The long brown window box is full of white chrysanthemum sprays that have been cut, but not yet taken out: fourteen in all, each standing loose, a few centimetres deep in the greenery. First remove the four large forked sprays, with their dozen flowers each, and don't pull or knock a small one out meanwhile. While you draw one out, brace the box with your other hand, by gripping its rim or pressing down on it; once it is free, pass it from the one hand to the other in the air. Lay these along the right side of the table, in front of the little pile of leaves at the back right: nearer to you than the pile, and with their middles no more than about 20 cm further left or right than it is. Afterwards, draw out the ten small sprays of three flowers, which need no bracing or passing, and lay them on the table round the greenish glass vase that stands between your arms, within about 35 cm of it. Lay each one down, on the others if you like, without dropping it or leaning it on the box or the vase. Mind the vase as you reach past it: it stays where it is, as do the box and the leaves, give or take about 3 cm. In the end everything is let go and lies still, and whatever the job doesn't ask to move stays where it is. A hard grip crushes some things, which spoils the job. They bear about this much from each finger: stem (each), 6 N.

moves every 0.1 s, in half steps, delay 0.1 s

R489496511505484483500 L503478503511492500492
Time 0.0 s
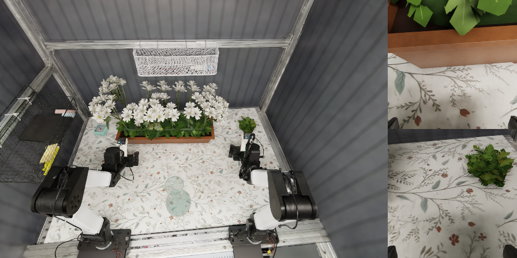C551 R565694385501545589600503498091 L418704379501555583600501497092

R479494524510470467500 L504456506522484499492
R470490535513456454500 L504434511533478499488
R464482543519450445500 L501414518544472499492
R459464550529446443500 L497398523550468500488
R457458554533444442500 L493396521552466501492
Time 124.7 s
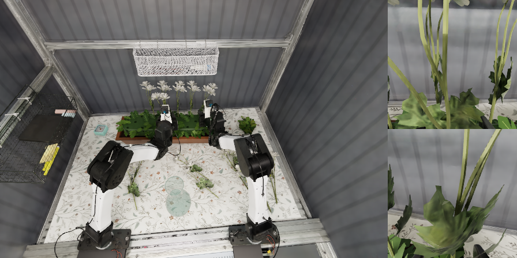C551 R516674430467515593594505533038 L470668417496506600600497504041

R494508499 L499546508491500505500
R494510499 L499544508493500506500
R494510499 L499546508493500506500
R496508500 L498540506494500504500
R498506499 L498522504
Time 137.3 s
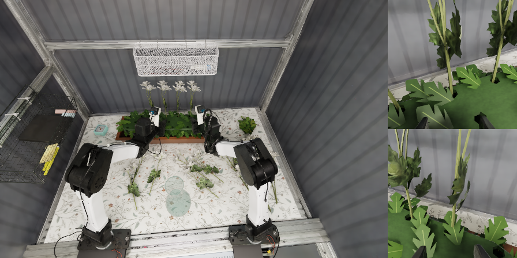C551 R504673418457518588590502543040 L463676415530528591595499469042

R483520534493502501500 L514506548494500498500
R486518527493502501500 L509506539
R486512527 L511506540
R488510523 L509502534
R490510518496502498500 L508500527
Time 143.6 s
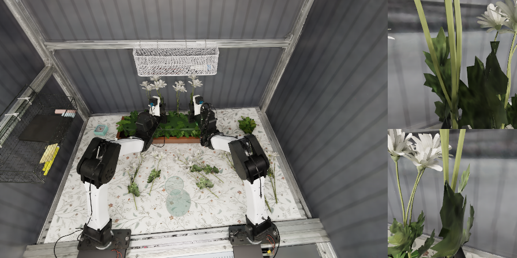C551 R499659426457498590590505543005 L465659425531497595595497469005

L502514501
L502512501
L502512501
L500510500
L500510500
L500510500
L500510500
L502508501
L502506501
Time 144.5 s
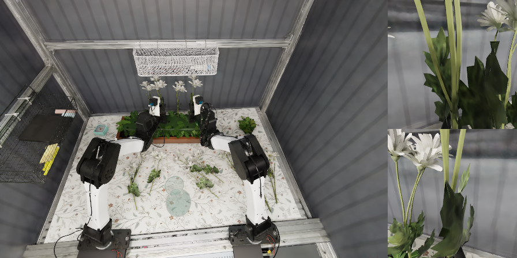C551 R499659426457498590590505543005 L465660425531498595595497469005

L502506501
R523502457487504490500 L486508457487508505500
R545502415474508480500 L470512413473514512500
R567498374464510472500 L457504377464520517500
R574468362465512470500 L454466369469522517500
R573476361464510472500 L460462370471524518500
R569514360454508470500 L466494366462526523500
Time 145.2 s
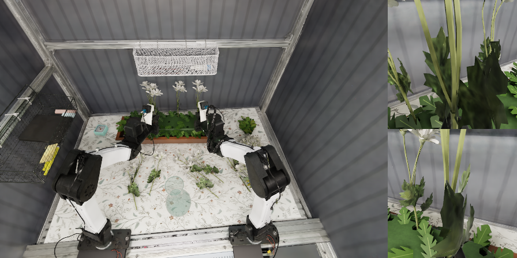C551 R509658409462517591592501539005 L457662407538518591592498462005

R560564354444502467500 L471538364454528526500
R556592350437498469500 L472564362449528528500
R553602346435496470500 L475578361446528529500
R550600343435496474500 L477582360448526530500
R549594340436496477500 L480580359451526529500
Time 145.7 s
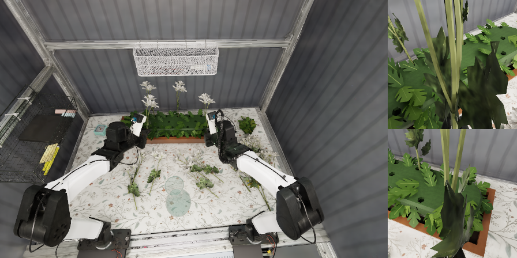C551 R521663384468547582593498538005 L450664382545544578586501449005

R550594337436496477500 L477582355451524529500
R551592335436496477500 L475580355452524531500
R552592333436498477500 L474576354454524532500
R553590331436498477500 L474576354454524532500
R555588330436498477500 L472574351455524533500
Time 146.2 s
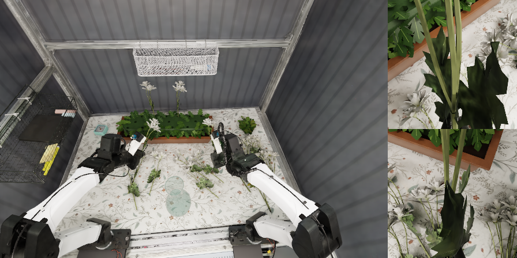C551 R529676358474575561592499540005 L446677358544570556578501438005

R555598336437494475500 L473576356455522535500
R554606343437492475500 L473576360456522538500
R548628373446484475500 L481582383457520540500
R539640404453476478500 L483588403458516543500
R525626437462476482500 L495600441460510544500
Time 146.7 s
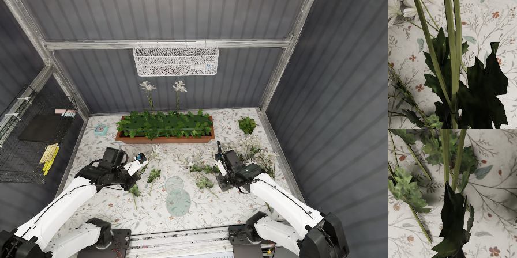C551 R538696334486594530590500544005 L443690335534589531569499427005

R511602465471480487500 L501608472461504544500
R498556488486488496500 L499598491468498539500
R496528498497492501500 L497580503480494531500
R499510493499494502518 L497542512495494517500
R504508486497496501518 L499520513501494509500
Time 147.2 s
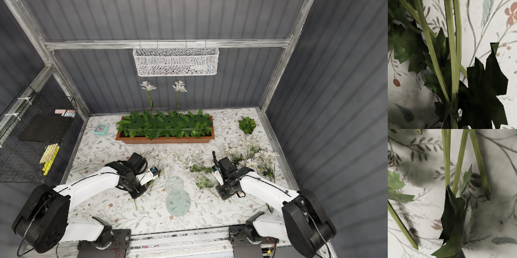C551 R540711329491598516586499551009 L444711329511599505564497423005

R533478505503494503511 L499504508503494503519
R560448523508492506500 L499500502501496503519
R548420551523488512500 L487468484509512493511
R510406567534476517500 L478436469519528482500
R461412575540468524506 L478404486529524469500
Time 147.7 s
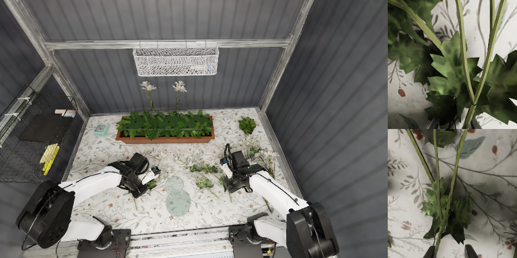C551 R548704338488596526587498548023 L443710330512599510562500422023

R433420580544468530506 L484392513533514460500
R418420589549472534506 L497410542528496460506
R413414597551474537500 L511420561524484458506
R408408604552476542506 L521414583530474456507
R402404606555474545500 L524404602538466453500
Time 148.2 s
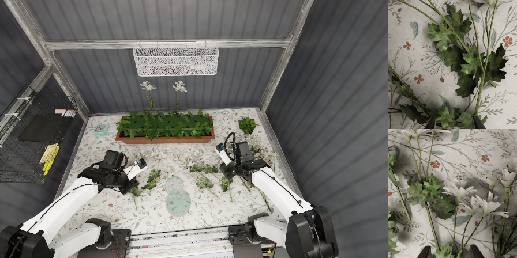C551 R536690357466580549580497560034 L439693338534588534566503425030

R400398607556474548505 L524396612543460451505
R397394608556476548500 L521388618547458451500
R394396611554482547500 L518382621551456452505
R392400615550488545500 L514380624553454453500
R392414615544498540500 L510386633553452457505
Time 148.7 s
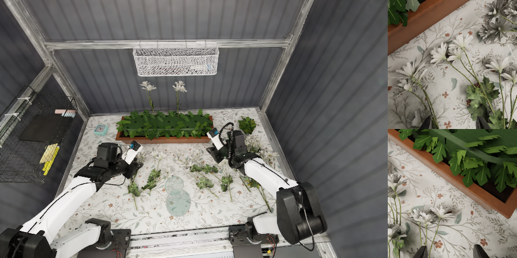C551 R520679378444554563574498567038 L442679357541566563583501444038

R396422616539508536500 L508398638554452460500
R399432618537518531500 L506418648551456467500
R408440619534526528500 L505426655551460472500
R413448622530532526500 L504440658546466478500
R417452621528534525500 L505442661546472483500
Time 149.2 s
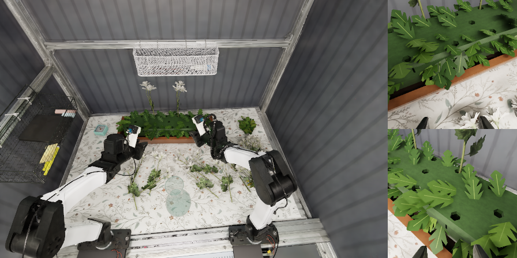C551 R499675400442534574578499562038 L443676382532547583594498465041

R449454583522528520500 L506444659545476487500
R479460543515520515500 L505450655544478488500
R502464512509512508500 L503448606534484491500
R501466507508508508500 L501446559527488492500
R498472504507504505500 L499444523521492492500
